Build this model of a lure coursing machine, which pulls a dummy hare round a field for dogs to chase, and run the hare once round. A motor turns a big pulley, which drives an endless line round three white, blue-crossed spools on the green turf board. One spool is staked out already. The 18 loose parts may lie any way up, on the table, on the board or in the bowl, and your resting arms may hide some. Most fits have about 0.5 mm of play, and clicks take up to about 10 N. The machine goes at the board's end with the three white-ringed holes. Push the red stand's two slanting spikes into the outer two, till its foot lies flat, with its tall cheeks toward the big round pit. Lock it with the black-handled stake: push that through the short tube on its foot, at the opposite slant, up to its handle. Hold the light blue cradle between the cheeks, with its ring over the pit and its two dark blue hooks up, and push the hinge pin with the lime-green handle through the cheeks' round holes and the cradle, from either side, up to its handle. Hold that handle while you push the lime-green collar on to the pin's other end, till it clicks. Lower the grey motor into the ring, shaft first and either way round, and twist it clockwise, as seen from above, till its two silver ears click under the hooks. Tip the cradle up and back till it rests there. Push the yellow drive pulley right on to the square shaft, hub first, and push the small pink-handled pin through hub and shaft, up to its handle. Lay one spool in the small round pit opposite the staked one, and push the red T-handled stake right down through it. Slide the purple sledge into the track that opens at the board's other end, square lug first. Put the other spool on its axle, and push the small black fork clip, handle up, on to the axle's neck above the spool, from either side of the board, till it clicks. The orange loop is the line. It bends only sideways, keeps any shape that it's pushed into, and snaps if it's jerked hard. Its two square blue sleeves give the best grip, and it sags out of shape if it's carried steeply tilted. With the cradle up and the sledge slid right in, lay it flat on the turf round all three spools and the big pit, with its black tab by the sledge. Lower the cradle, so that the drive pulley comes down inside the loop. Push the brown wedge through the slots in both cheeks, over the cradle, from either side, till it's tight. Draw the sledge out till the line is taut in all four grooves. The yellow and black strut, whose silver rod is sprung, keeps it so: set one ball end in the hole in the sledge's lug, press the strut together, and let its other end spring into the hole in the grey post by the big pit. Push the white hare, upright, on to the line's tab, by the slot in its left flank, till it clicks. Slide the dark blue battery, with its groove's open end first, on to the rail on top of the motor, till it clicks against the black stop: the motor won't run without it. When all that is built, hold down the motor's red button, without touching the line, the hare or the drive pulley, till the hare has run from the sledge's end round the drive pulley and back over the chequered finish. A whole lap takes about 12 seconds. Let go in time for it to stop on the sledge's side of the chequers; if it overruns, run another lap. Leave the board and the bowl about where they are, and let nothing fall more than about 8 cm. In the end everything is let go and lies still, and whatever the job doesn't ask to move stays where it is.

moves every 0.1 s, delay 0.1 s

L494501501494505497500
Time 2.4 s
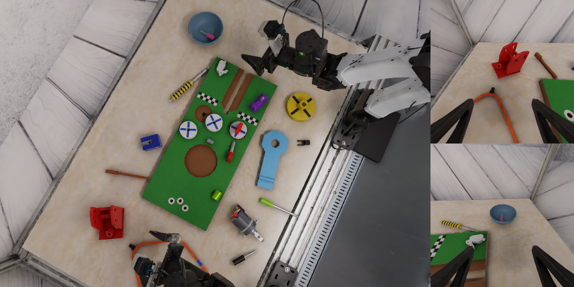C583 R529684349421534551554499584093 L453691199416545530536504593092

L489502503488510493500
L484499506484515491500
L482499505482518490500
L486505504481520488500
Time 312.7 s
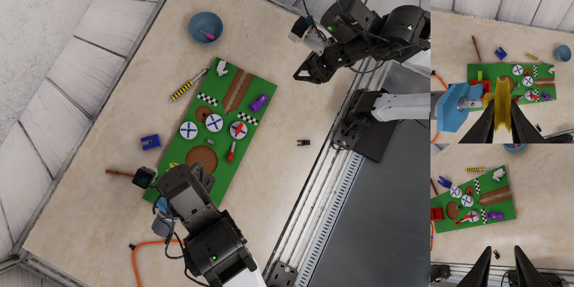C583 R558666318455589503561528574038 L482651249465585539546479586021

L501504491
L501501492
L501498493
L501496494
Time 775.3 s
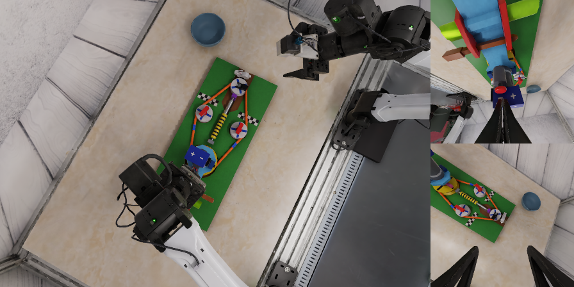C583 R546657323437577511494481598078 L488669253521589540423490563000

L502506504500501501500
L501506504
L499508504
L498506502
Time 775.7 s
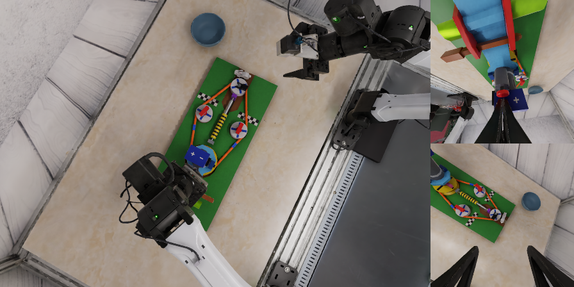C583 R546657323437577511494481598078 L489671254522589539424491564000

L498504502
L498506501
L498507500
L498506501
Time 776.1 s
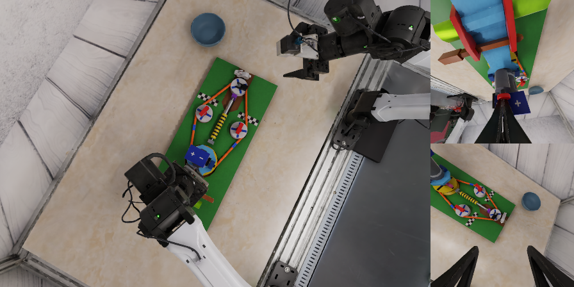C583 R546657323437577511494481598078 L489672254521589540424490564000

L498506501
L498506501
L498506501
L499506500
L499507500
L499506500
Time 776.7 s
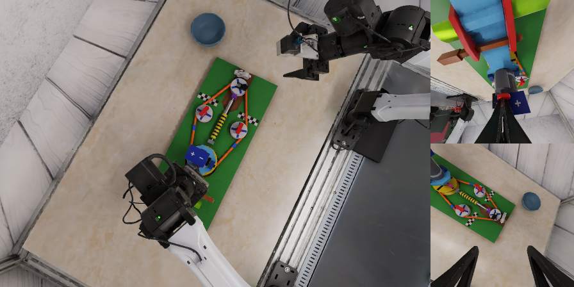C583 R546657323437577511494481598078 L489672254521589540424489564000

L499505500
L499504500
L499504500
L499503500
L500503500
L500503500
L500503500
L500502500
L500502500
L500502500
L500502500
L500502500
L500502500
L500502500
L500502500
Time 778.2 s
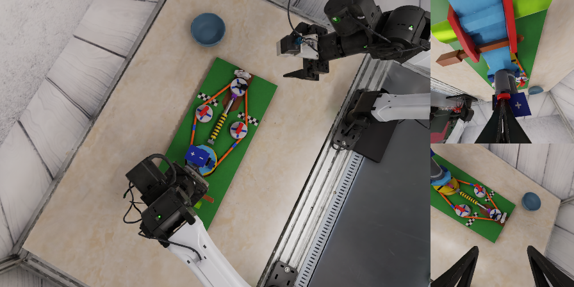C583 R546657323437577510494482598078 L489673254521589540424489564000

hold
hold
L500498500
L500498500
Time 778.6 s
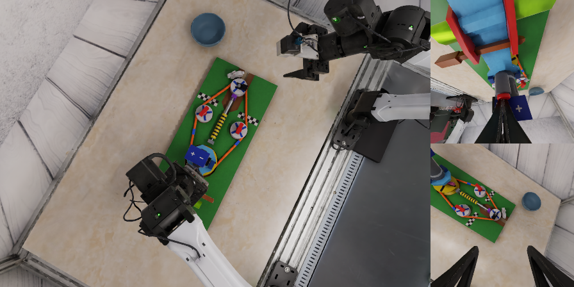C583 R546657323437577510494482598078 L489674254521589539424490564000

L500498500
L500498500
L500498500
L500498500
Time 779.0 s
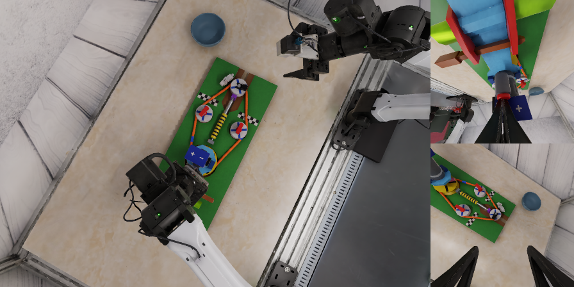C583 R546657323437577510494482598078 L489674254521589539424490564000

L500498500
L500498500
L500498500
L500498500
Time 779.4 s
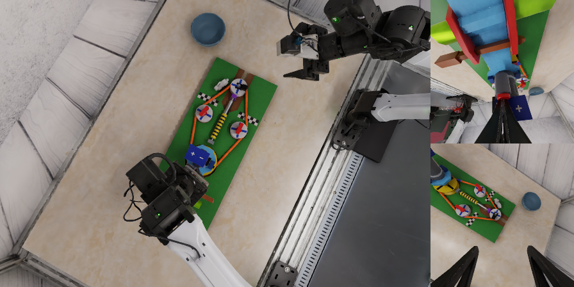C583 R546657323437577510494482598078 L489674254521589539424490564000

L500498500
L500498500
hold
L500498500
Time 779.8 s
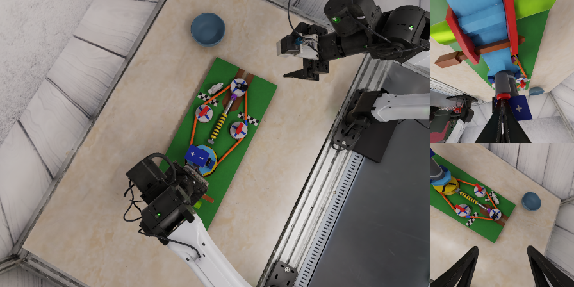C583 R546657323437577510494482598078 L489674254521589539424490564000

hold
L499498500
hold
hold
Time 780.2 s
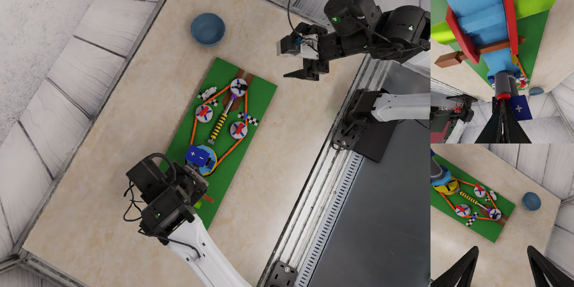C583 R546657323437577510494482598078 L489674254521589539424490564000

L499498500
L499498500
hold
hold
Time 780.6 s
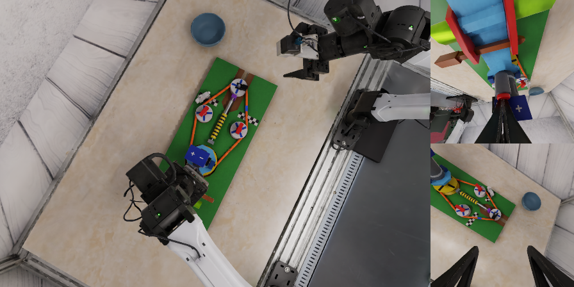C583 R546657323437577510494482598078 L489674254521589539424490564000

hold
hold
hold
hold
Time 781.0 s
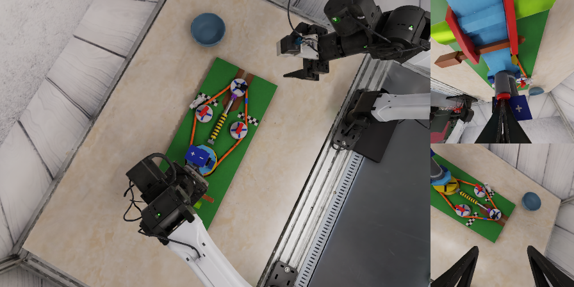C583 R546657323437577510494482598078 L489674254521589540424490564000

hold
hold
hold
hold
